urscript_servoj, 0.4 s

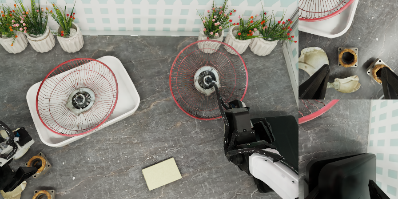R joints 10 93 41 -7 44 -21, 345 -363 67, 48 -62 -62, 8 -67 74, 65. L joints 23 71 53 -60 33 72, 244 313 138, 34 -43 -84, -78 -63 1, 74. Camera 72 1 867, 43 -3 -90, -2 -100 2
servoj([0.1723, 1.6185, 0.7178, -0.1242, 0.7656, -0.3591]) # right
rq_move(75) # right
servoj([0.3975, 1.2455, 0.9175, -1.0548, 0.5740, 1.2604]) # left
rq_move(50) # left

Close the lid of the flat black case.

servoj([0.1687, 1.6110, 0.7216, -0.1344, 0.7735, -0.3630]) # right
